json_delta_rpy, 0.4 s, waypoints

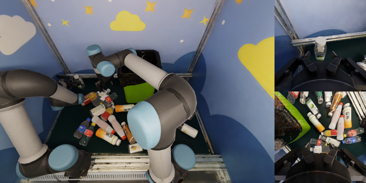R 429 142 252, -1 -6 -100, -82 58 -3, 71. L 609 479 116, 80 -15 -58, -18 -98 0, 80. Camera -130 -64 880, 64 -1 -77, 0 -100 1

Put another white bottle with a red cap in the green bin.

{"right": {"position": {"x": -128.1, "y": -12.2, "z": -138.9}, "rotation": {"roll": -3.4, "pitch": 4.1, "yaw": -19.4}}, "left": {"position": {"x": -0.1, "y": -0.1, "z": -0.1}, "rotation": {"roll": 0.1, "pitch": 0.0, "yaw": 0.0}}}
